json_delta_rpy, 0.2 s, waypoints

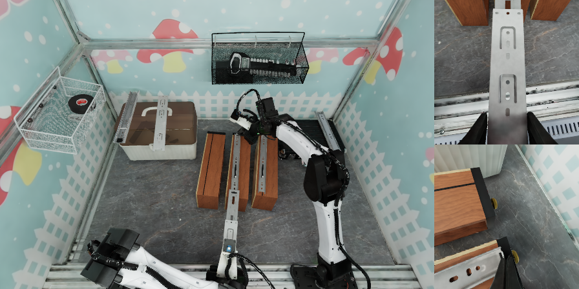R 532 -53 136, 42 54 -73, 88 -44 18, 0. L 4 22 141, 60 -9 -79, -13 -99 2, 41. Camera -127 57 873, 63 -1 -78, 0 -100 1

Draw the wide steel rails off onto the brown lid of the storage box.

{"right": {"position": {"x": -13.3, "y": -5.3, "z": -26.5}, "rotation": {"roll": -2.6, "pitch": 5.0, "yaw": -0.2}}, "left": {"position": {"x": -7.3, "y": 3.1, "z": -1.1}, "rotation": {"roll": 0.7, "pitch": 2.6, "yaw": 0.4}, "grip": 0.00}}
